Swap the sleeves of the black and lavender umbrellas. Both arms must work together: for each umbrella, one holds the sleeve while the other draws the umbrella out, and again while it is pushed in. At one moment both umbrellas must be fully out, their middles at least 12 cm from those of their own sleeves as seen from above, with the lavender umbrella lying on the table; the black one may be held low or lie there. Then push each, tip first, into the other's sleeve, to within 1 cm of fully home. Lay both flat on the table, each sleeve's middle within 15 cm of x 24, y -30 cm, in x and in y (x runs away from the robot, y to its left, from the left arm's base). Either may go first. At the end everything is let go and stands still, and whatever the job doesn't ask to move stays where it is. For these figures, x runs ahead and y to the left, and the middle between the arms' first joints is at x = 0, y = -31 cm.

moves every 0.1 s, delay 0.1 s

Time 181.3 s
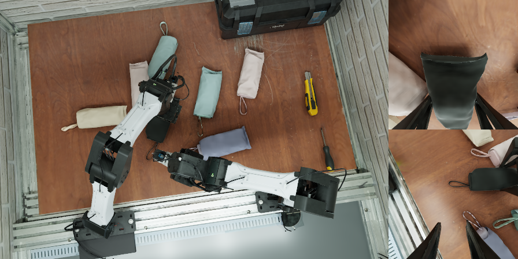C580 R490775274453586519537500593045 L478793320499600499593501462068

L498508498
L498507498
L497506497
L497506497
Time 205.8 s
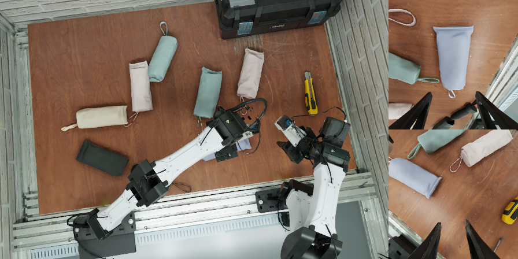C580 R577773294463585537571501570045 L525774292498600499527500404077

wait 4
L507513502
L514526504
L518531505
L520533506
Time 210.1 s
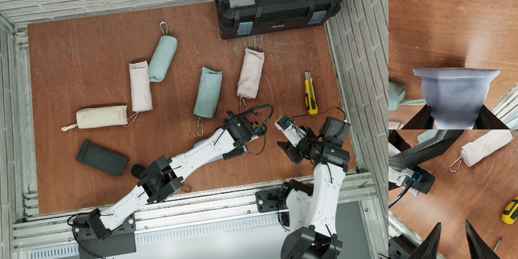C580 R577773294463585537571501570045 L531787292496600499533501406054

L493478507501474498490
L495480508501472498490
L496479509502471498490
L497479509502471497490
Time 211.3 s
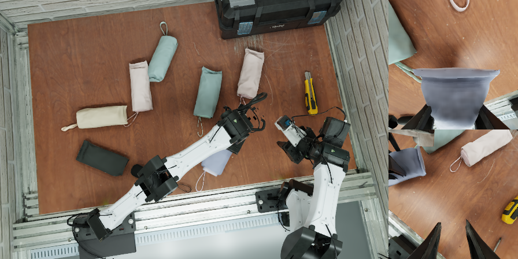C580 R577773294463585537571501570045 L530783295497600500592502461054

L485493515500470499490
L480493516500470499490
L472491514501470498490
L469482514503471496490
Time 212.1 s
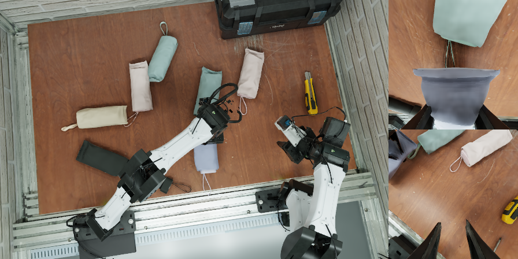C580 R575772294462585537570500572045 L509786297494600495598507516054

R462504489 L477483510505479494490
R462510486497506501500 L477484509504480495490
R465512488496510501500 L476483508504481495490
R468512492496511501500 L476482509504481495490
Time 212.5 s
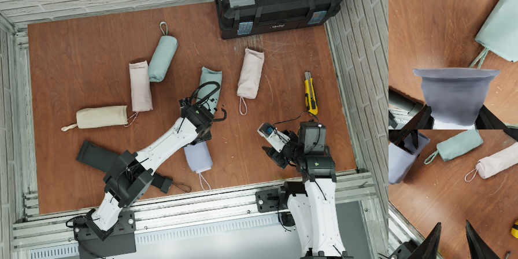C580 R561772289459584535563499578045 L501786297494600495594507533054

R469511495497513500500 L475483509504481495490
R469510498498514500500 L475484509504481496490
R469509499500514500500 L475485508504481496490
R469509501500515500500 L477490510504483496490
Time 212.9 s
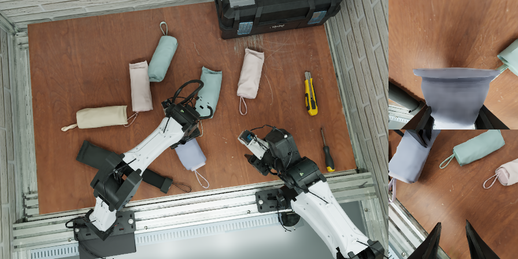C580 R546774283459586531562501578045 L490786297495600496585506552054

R467508503501515500500 L478494513504485496490
R466507504502514501500 L480497515504486496490
R463503505504513502500 L483502518504489496490
R459498506505512504500 L486506520504491496490
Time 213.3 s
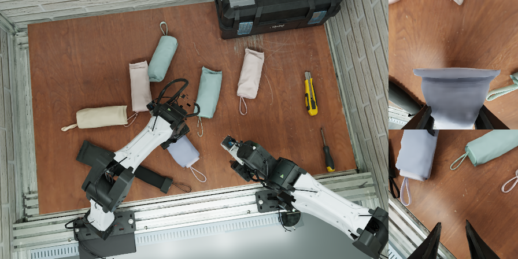C580 R537780279465589529564501576045 L484789299496600495578507562054

R456494506506511505500 L489507521504493496490
R453492506506510507500 L490508521504494496490
R453493505506509506500 L491510520503495497490
R456495504505508506500 L491512517501496498490
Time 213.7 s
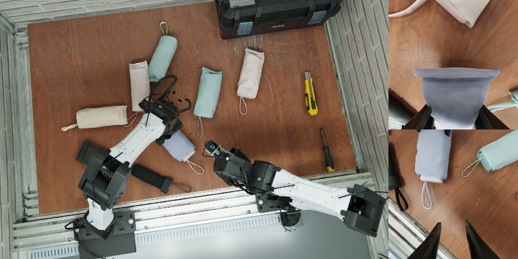C580 R521781276466589531567499575045 L480792304498600499573502568054

R468494506505508506500 L494510513
R474495506504507505500 L495507510
R477495505504506504500 L496503509
R477496504504505503500 L496502508
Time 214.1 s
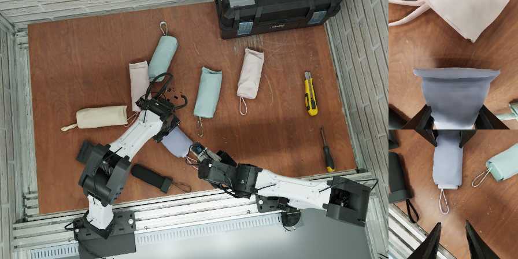C580 R514780275465588533569500573045 L479795306499600498572502569054

R479497504504504503500 L495502508
R483497505504504503500 L495502508
R486497505503504503500 L495501508
R487497505503504503500 L495502508
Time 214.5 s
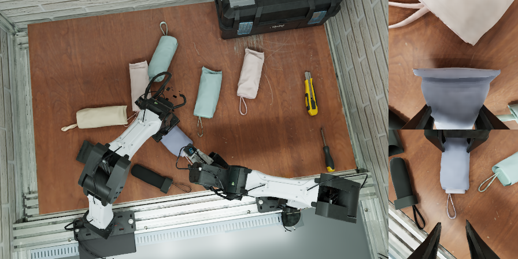C580 R509781274465587533569500572045 L478795307499600498572502570054

R488497505503504502500 L495502508
R488498505503503502500 L495501508
R488498505503503502500 L495501508
R492498505504503502500 L495501508
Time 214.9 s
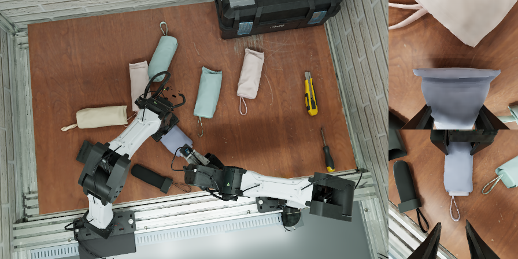C580 R506781274465587533570501572045 L478796307500600498572502570054

R494497505504503502500 L495501508
R496497506504503502500 L495500508
R497497507503503502500 L496500507
R497497507503503502500 L497500506
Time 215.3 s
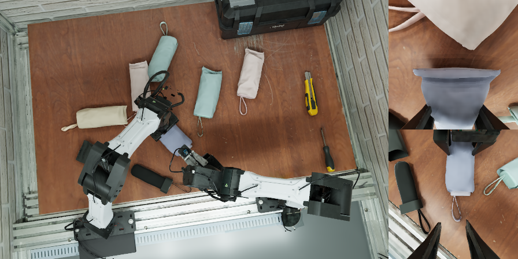C580 R506781274465587534570501572045 L477796308501600498572501569054

R497497507503503501500 L498500504
R497498506503502501500 L498499503
R498499505 L498499502
R499500503 L498499502
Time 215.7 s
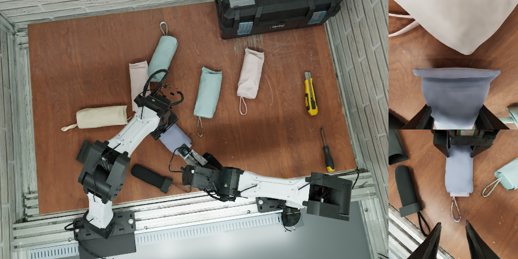C580 R505780275464586536571500571045 L477796308501600497572501569053

L499500502
hold
hold
hold
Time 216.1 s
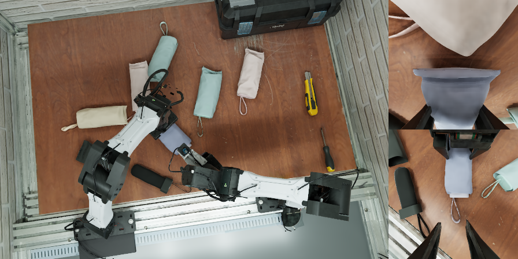C580 R504780275464586537571499570045 L477796309500600498572501569053

R496511506500496500500
R491519512500492500500
R489525514499489500500
R493522509498490499500
R495519501498491500500
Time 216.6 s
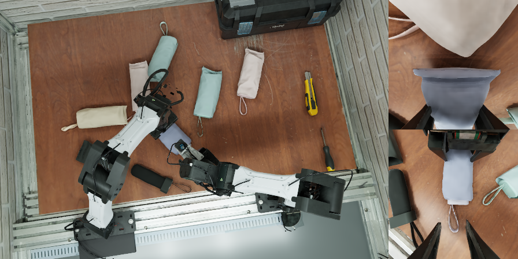C580 R502786281463585536568499573045 L477796309500600498572502569053

R496517496499493501500
R500519495498494500500
R502520496498496499500
R502517496498496500500
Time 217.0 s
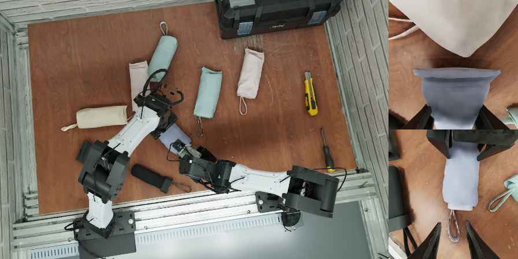C580 R500790281461585535566499575045 L477796309500600498572502569053

R502514497498497500500
R503514497498497500500
R503514497498498499500
R504515496498498499500
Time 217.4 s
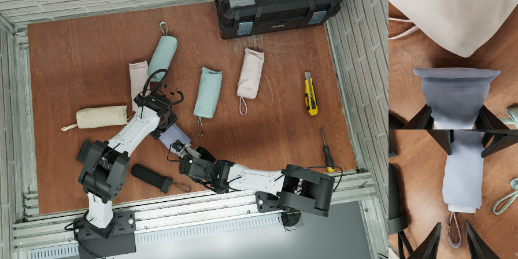C580 R500792281460585535565499576045 L477796309500600498572501569053

R505513496498498499500
R505510496498498499500
R505507496498498499500
R505507496498498499500
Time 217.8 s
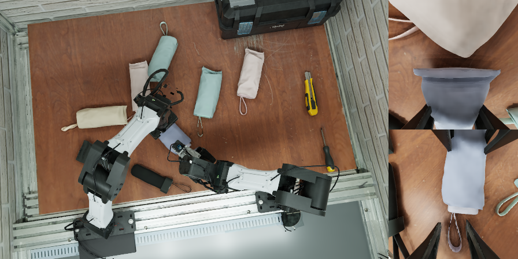C580 R500793281460584535565499576045 L477796309500600498572501569053

R506507496498498498500
R506507496498498498500
R505506496498498498500
R504504497
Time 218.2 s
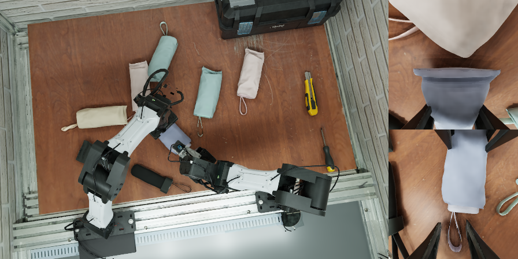C580 R501795280460585534565500576045 L477796309500600498572501569053

R502503498
R501502499
hold
hold
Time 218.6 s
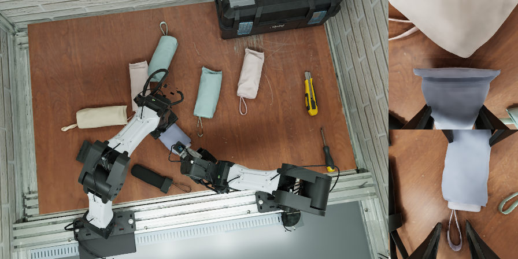C580 R501795280460586533564500577045 L477796309500600498572501569053

hold
hold
R500499501500500500463
R500499501500500500463
R500499501500500500481
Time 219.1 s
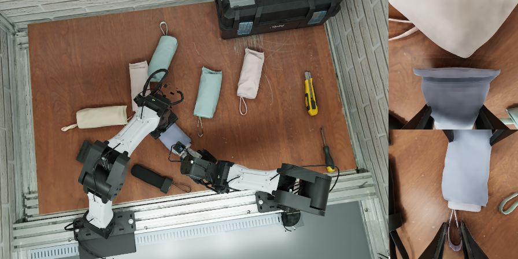C580 R501795280461586533564500577018 L477796309500600498572501569053

R500499500500500500490
R500499500500500500490
R500499500500500500490
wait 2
R501499499
R503499497
R507500493
R511499489
R518499482500502500490
R522499476499504499490
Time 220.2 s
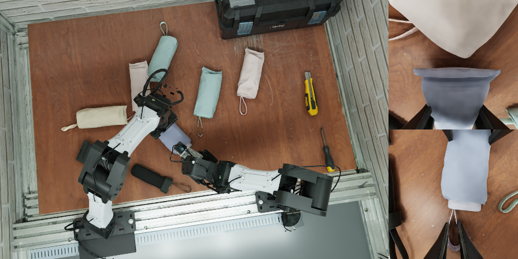C580 R503795279460585533564500577018 L477796309500600498572501569053

R526497469498505498490
R530496468498507497490
R535496464497508495490 L498500501
R541498460496508494490 L496500504
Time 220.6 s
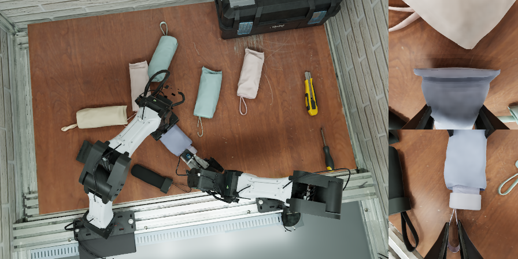C580 R508792270459584536569502573018 L479795306501600494573503568053

R537503469496506492490 L492501508504499502490
R540505470495505491490 L491501510505499502490
R541506472495505490490 L491501510504499502490
R537507475496504490490 L491501510504499502490
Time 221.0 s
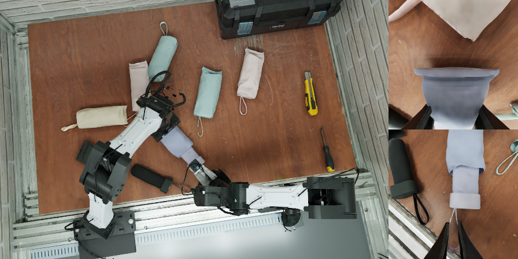C580 R514790261462585535571503570018 L479795306501600495573503568053

R537507477495503490490 L492501509504499502490
R536508481495503489490 L493501506503499501490
R535508480494501489490 L494501504
R532508482495500490490 L495500504
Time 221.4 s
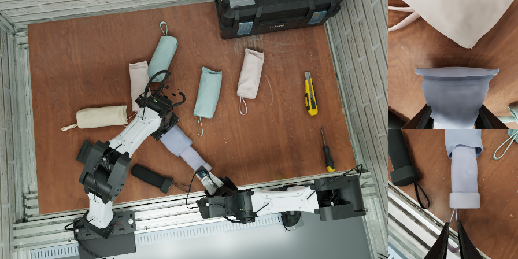C580 R518790257465587534573503568018 L478796308500600497573502568053

R530509484496500491490 L496500503
R528509485497500492490 L498500499
R523506487498500494490 L504500493
R522506489498501494490 L505499491497502499490
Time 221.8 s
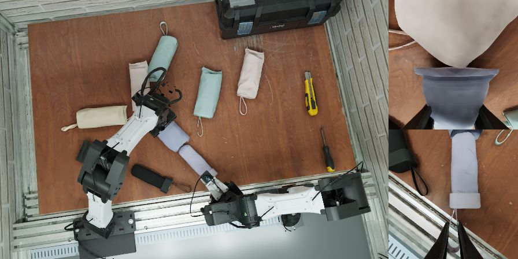C580 R523791253468589532573502569018 L475796311499600501571500570053

R521506490498501495490 L505499491497502499490
R521505491498501495490 L504499492497501499490
R521505491499500495490 L504499492497501499490
R518505493499500495490 L503499492497501499490
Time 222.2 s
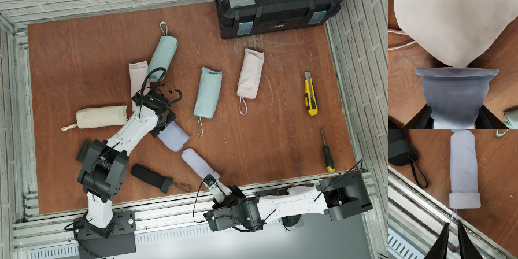C580 R525791250468590531573502568018 L475796311499600501571500570053

R515505495499500495490 L503499492497501499490
R514505497499501496490 L503499493
R513505497499500496490 L502499494
R513505497499500495490 L502499496
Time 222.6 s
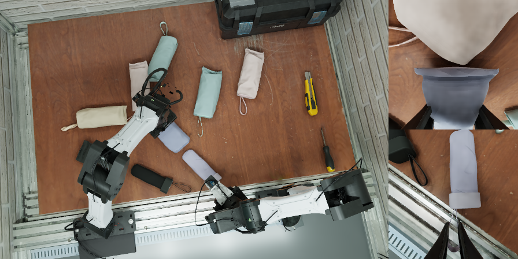C580 R526791250469590532574502568018 L476796310499600500572501569053

R513505497499499495490 L501499497
R511504498499499496490
R509504498499499497490
R507503498499500497490
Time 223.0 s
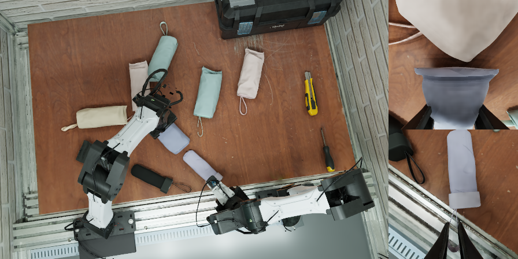C580 R527791250470590532573501568018 L476796309499600499572502569053

R505503498499500497490
R504503498
R503502498
R502502498
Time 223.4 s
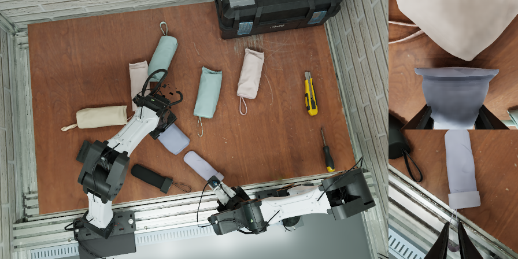C580 R528791250471590532574500568017 L476796309499600498572502569053

R502502498
R501502498 L501500502
R500501498 L501500502
L501500502
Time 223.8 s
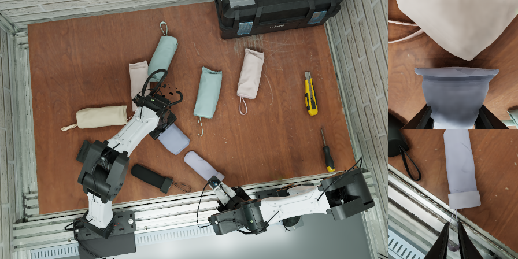C580 R529792250472590532574499568017 L476796309499600498572502569053

L501500502
hold
L501500502
L501500502
L501500502
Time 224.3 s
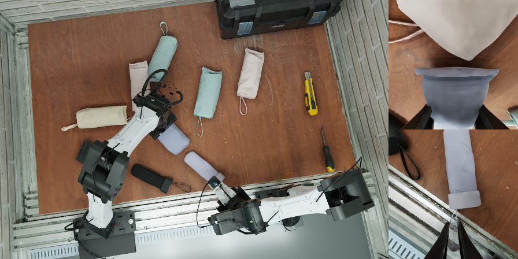C580 R529792250472591532574499568017 L476796309499600498572502569053

hold
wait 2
R499499500500500501540 L499494503
R499499501500500501540 L498488504
R496492504502500503540 L498475504
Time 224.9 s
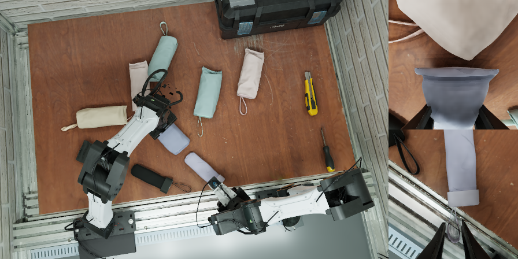C580 R531793247476593526572499569059 L477795308500600497572502569053

R491484508505501505514 L498463504
R490471508505501506507 L484459500502498501490
R487458508505501507500 L471460495502496502490
R477461509506499510500 L457473488501494503490
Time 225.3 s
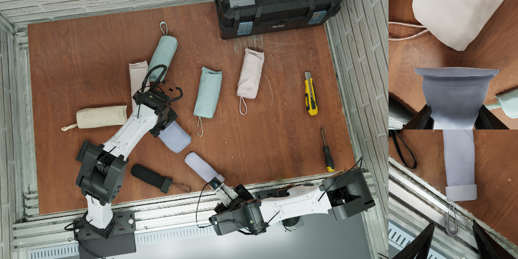C580 R530787247475593526572500569069 L474784309503600499571498571053

R472470511509497511500 L450487483500493504490
R471482513511495510500 L452498482499493504490
R463486515513493513500 L454500484499494504490
R453486517514492517500 L455498488501494503490
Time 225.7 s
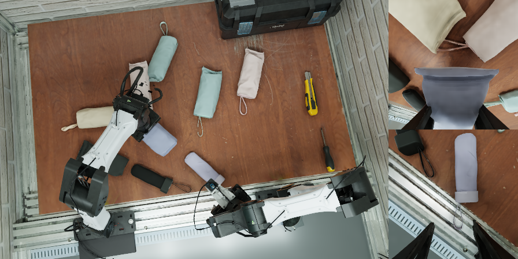C580 R526784246471592526567500574069 L460782303502600496564502577053

R447485517514493520500 L457497490502495502490
R444486518515493521500 L456497490503494502490
R443486518515493521500 L456497491503495502490
R446486518515493521500 L458498490503495502490
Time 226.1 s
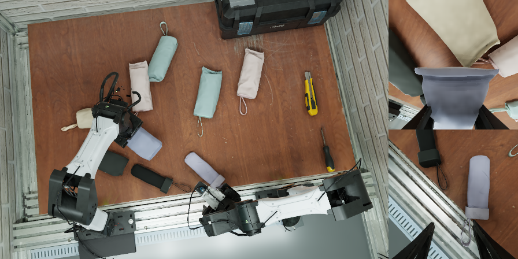C580 R514785247459587528559502581069 L446782299502600496557502582053

R447486519515493521500 L458499490503495503490
R448485519515494521500 L458499489502495503490
R450485519515495521500 L460499490502496503490
R459483517513497518500 L470499494502498503490
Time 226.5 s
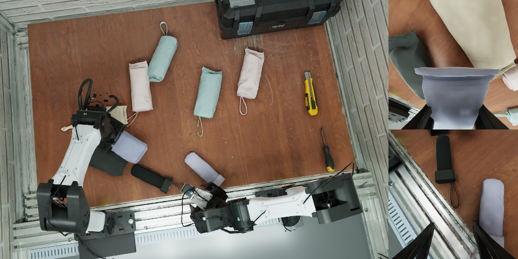C580 R504786249448581528550502586069 L435781295503600497551501586053

R464482517512499518500 L475500494502499503490
R467481517511500517500 L478500495501499503490
R470483518510501516500 L476500494501498503490
R474484518510502514500 L479499495501498503490
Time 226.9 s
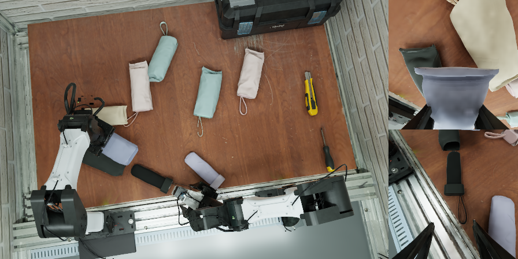C580 R497786249440575528544502590069 L429781294503600498548501588053

R477483517509502513500 L482500495501499503490
R479484517508503512500 L485500495501500503490
R480484517508503512500 L485500495
R481484516507503512500 L486500496501499503490
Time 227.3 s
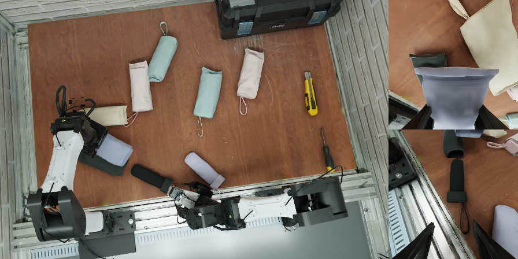C580 R493786250437572528542501591069 L425781292503600498547501588053

R481484515507503512500 L485500497501499503490
R483484515506503512500 L487500497501499503490
R486485515506504510500 L490500497
R488486514505505510500 L493500498
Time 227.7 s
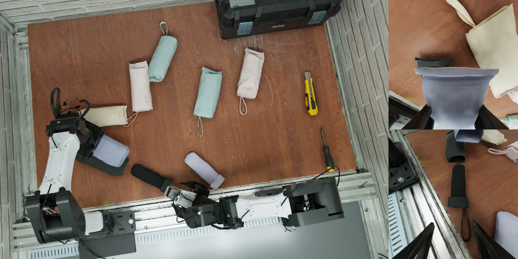C580 R491785250434569529540500592069 L423781292503600498546500589053

R490487514505505509500 L494500499
R491487514504505509500 L494500499
R492486514504505508500 L494500499
R492487514504505508500 L494500499
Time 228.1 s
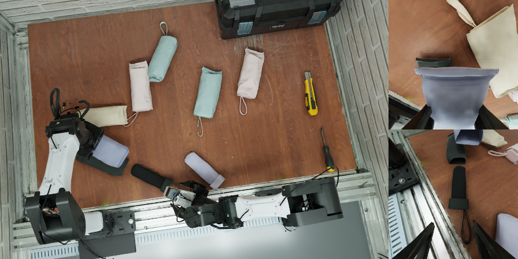C580 R490785250433569529540500592069 L423781291503600498546500589053

R493487512504505507500 L494500500
R494488509504504507500 L495500500
R495491506503503505500 L497500500
R497494504501502504500
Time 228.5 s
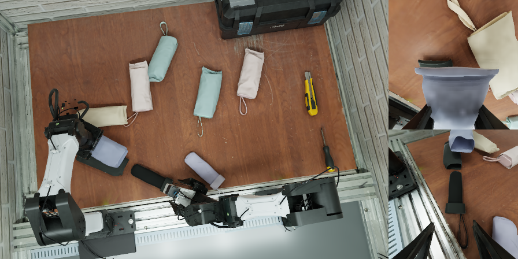C580 R489783253431564534543499590069 L421781292500600499546501589053

R498496502
R499498500
hold
hold
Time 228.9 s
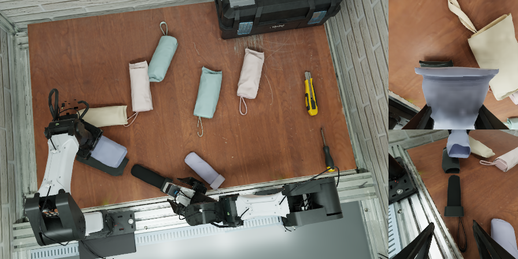C580 R488782254430563534544499590069 L421781292500600499546501589053

hold
R492507504
R485513508500501500500
R481517510
R482512504
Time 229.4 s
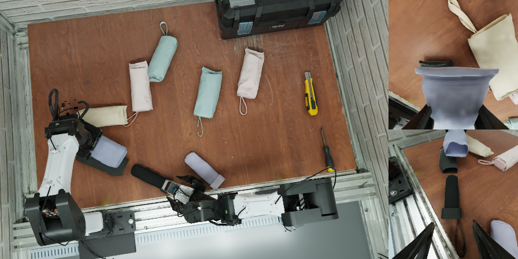C580 R487787257433564537546497589069 L421781292500600499546501589053

R483505499499498503500
R484504496498498504500
R487508496498498502500
R490510496498498501500
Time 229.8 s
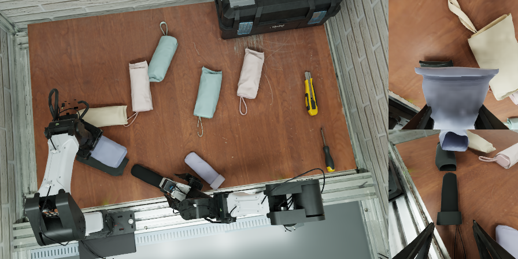C580 R485790258432563537547497588069 L421781292500600499546501589053

R491508496498498502500
R491506496498498502500
R493507496498498501500
R495509496
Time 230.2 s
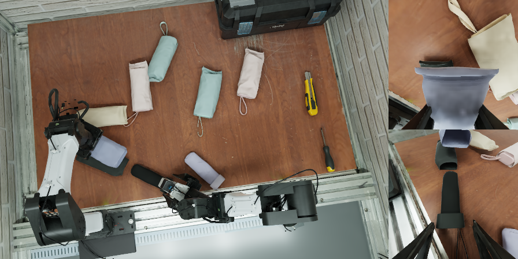C580 R484791258431562537547498588069 L421781292500600499546501589053

R496511496
R497510497
R497508497
R498506497
